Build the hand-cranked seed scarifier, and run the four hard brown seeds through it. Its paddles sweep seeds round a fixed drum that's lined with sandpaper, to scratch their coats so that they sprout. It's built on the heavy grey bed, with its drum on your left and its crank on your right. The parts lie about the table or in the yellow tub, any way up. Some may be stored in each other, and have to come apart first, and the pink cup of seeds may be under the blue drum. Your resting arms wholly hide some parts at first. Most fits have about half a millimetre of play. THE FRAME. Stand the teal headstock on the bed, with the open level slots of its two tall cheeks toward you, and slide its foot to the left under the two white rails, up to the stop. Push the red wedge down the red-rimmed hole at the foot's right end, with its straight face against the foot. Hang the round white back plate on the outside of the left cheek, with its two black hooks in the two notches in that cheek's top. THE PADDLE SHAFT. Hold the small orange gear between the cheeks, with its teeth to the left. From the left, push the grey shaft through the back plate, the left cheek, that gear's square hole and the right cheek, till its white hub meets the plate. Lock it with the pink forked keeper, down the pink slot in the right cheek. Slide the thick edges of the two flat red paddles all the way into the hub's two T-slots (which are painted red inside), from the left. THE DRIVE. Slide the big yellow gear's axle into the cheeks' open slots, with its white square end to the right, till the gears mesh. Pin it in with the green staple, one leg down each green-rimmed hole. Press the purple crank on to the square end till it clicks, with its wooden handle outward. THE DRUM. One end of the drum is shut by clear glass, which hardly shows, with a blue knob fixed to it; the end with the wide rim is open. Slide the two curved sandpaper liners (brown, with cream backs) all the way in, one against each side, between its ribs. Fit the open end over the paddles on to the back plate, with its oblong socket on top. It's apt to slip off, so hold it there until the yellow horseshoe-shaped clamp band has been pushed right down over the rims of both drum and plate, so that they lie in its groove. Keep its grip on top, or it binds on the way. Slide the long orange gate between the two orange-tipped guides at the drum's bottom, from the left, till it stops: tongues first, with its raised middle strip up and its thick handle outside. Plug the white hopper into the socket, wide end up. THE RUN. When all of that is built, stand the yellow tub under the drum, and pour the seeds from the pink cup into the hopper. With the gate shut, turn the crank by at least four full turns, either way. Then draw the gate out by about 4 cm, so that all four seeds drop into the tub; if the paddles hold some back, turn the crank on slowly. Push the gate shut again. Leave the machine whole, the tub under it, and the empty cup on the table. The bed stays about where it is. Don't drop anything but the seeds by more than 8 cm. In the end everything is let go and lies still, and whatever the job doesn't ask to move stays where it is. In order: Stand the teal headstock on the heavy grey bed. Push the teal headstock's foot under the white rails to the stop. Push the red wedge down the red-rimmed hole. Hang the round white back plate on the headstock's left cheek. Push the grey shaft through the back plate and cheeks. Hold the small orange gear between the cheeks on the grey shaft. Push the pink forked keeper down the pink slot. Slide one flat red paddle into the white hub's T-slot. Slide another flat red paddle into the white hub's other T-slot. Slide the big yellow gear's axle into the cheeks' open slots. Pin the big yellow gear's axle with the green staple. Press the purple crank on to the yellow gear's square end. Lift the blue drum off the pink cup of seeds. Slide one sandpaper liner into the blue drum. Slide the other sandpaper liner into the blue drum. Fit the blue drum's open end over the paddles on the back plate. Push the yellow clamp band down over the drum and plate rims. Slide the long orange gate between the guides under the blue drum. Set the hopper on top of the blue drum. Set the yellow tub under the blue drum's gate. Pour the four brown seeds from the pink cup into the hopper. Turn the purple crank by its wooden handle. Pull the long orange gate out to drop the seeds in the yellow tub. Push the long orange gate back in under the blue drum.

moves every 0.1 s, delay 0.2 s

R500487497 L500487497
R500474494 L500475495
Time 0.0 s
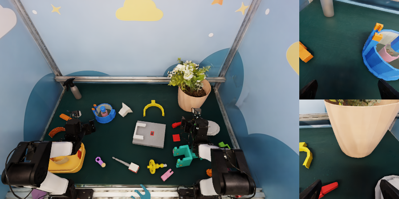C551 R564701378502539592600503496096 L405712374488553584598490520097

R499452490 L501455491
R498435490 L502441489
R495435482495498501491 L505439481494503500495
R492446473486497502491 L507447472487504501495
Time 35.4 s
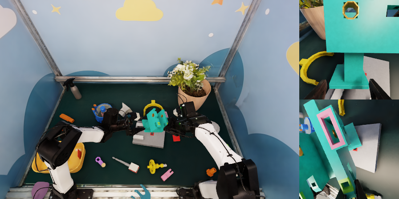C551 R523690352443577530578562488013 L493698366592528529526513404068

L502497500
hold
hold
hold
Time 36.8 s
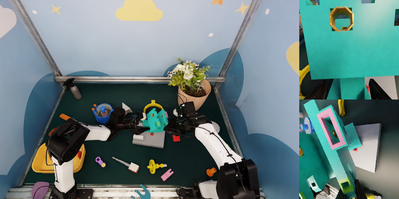C551 R523690352443577530578562488013 L502699368593526525522516404068

L505504507499497500500
L507504508499497500500
L507504507499497500500
L505504506498497501500
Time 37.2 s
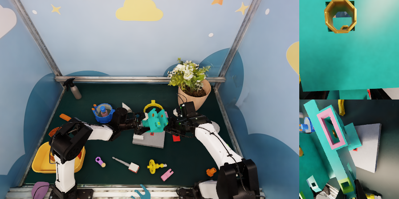C551 R523690352443577530578562488013 L504700369593526526522516404068

L502503505498497501500
L500503505498497501500
L498505504498497501500
L498506503497497501500
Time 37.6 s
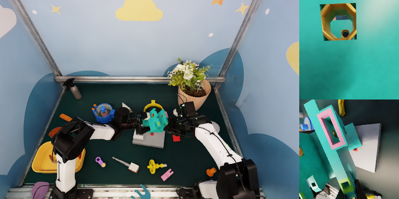C551 R523690352443577530578562488013 L506700369593525526522516404068

L498505503497497501500
L499504502498498501500
L499503501
L499503500
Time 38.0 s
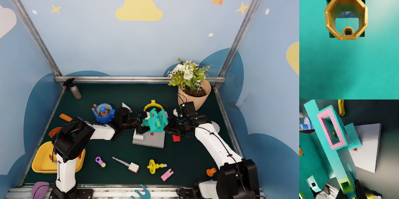C551 R523690352443577530578562488013 L506700370593526528524515404068

L499502499
hold
hold
hold
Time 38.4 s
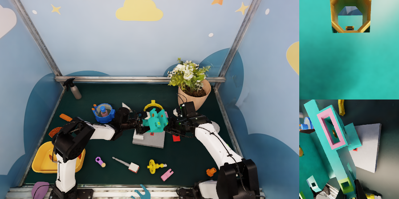C551 R523690352443577530578562488013 L506701370592527528525515404068

L500500499500500500460
L500500499500500500460
L499500501500499500460
R500501497 L498500503501499500464
R500501497 L498500502501499500464
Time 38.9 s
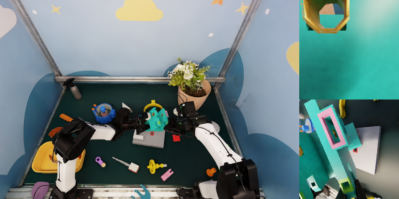C551 R523690353443576531578562489013 L507701369593527526523514404036

R500501497 L498500502501499500464
R500501497 L498500502
R500501497 L498500502
R500501497 L498500502
R500501497 L498500502
R500501497 L498500502
R500501497 L498500502
R500501497 L498500502
R500500497 L499500502
R500500498 L499499503
R500500498 L499499503
L499499503
L499499503
L499499503
L499499503
L499499502
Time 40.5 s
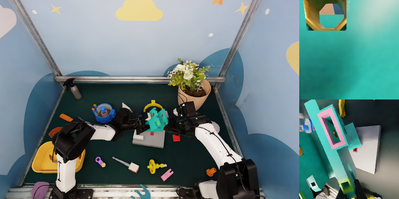C551 R523690353443577531578562489013 L507701369593527526523513404036

L499499503
L499499503
L499499502
L499499502
L499499502
L499499502
L499499502
L499499502
L499499502
L499499502
R500500500500500500526 L499499502
R500500500500500500526 L499499502
R500500501501500499521
R502499508504501498500 L506499491497504499490
R503499509505501497500 L511499484496507499490
R503499509505501497500 L511499484496507499490
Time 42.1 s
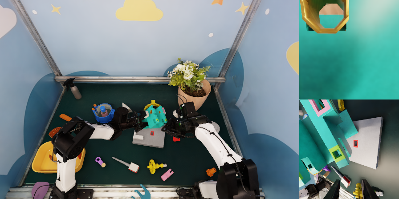C551 R522690350441577526577563486037 L504701374590527534530518406036

R503500508505501497500 L509499485496507499490
R502500507504501498500 L509499486497506499490
R502500505503500499500 L508499488497505499490
R501501502 L504499493498503499490
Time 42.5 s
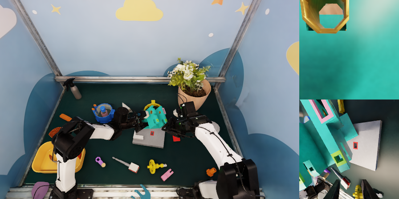C551 R523690351442577528577562487037 L504701373590527533529517406036

L501499498
L499498501
R500502498 L499498502
R500502498 L499498502
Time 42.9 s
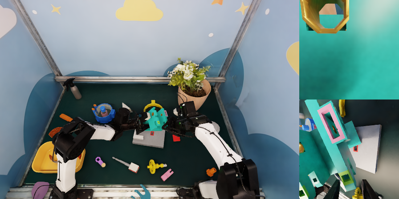C551 R523689353443576530577562489037 L506702370592527528524515404036

R500502498 L499498502
R500502498 L499498502
R500502498 L499498502
R500502498 L499498502
R500502498 L499498502
R500502498 L499499502
R500501499 L499498502
L500498502
L500499501
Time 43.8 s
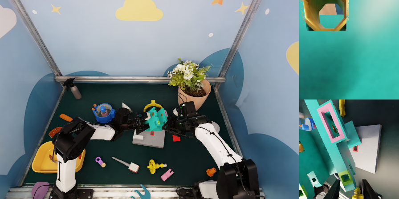C551 R523690352443576530578562489037 L506702370592527527524514404036

hold
R505496489
R510491478498499501500
R516487470499499500500
R519485466499499500500
R511491476505498498522
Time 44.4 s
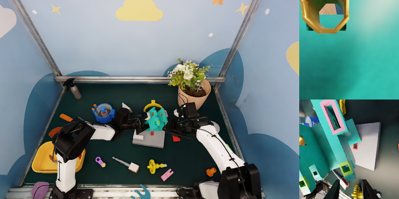C551 R524688349443576531578562490037 L506702370592527527524514404036

R502496486510497497522
R496498497515497496531
R494496506520498496519
R494492513524500497527
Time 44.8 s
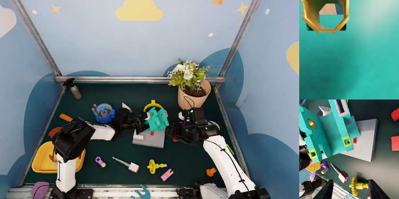C551 R528683342443574536578562496063 L506702370592527527524514404036

R495490517526501498517
R494488519527502499510
R494486520527503500500
R492485522526503501500
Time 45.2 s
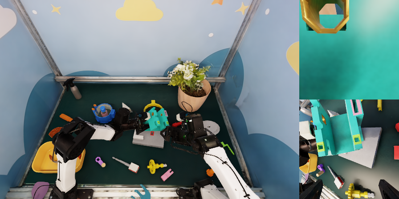C551 R525683342444567548580559511093 L506702370592527527524514404036

R491485524525504502500
R494486521519504502500
R495488519513504502500
R496489518509504502500
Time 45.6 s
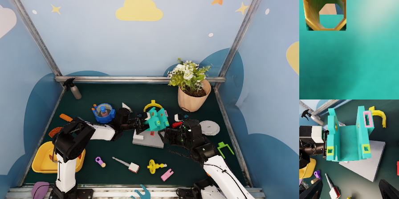C551 R523683344443556561580555524093 L506702370592527527524514404036

R495493516506503502500
R494499515504502502500
R494501513502502502500
R494501513502502502500
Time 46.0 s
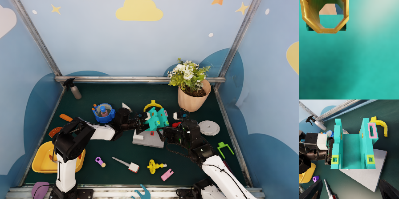C551 R521681348444550566580554528093 L506702370592527527524514404036

R495499511502502501500
R497498509502503501500
R499497506502503501500
R499497506502503502500
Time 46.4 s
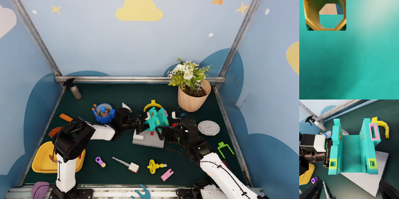C551 R520683350444550566580553528093 L506702370592527528525514404036

R500497506501502502500
R500498505
R500498504
R500498503
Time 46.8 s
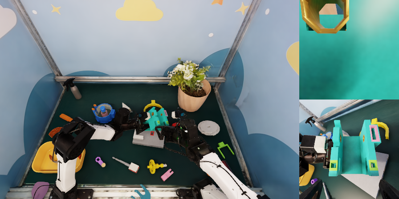C551 R519682350444549567580553528093 L506702370592527528525514404036

R500499502
hold
hold
hold
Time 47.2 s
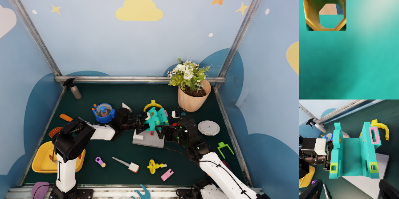C551 R519682351444548568579554527093 L506702370592527528525514404036

hold
R495505510
R490510518
R490508517
R488502517504500501500
R488494518506500502500
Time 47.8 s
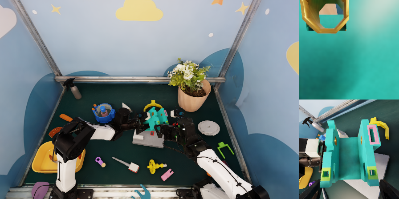C551 R518685353445550567580554526093 L506702370592527528525514404036

R487496519506500501500
R489498517504500501500
R491492514505499502500
R491489513505499502500
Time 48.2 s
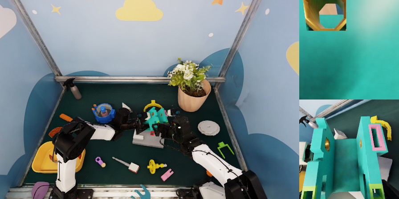C551 R516690358445551567581553525093 L506702370592527528525514404036

R491489512505499502500
R491491511504499502500
R491493510503500501500
R491493510503500501500
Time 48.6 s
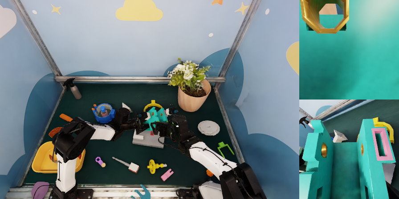C551 R514691361445550567580553526093 L506702370592527528525514404036

R491492510503500501500
R494491508503500501500
R495490506503500501500
R496491504
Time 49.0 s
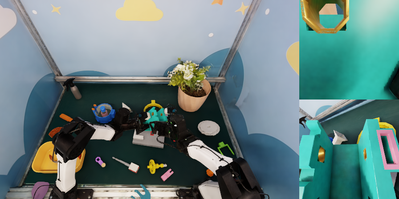C551 R512692363445550567581553526093 L506702370592527528525514404036

R496492504
R496492503
R496492503
R497493503
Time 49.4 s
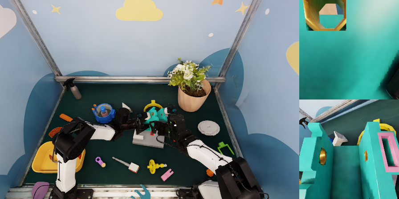C551 R512692363445549568581553527094 L506702370592527528525514404036

R498496502
hold
hold
hold
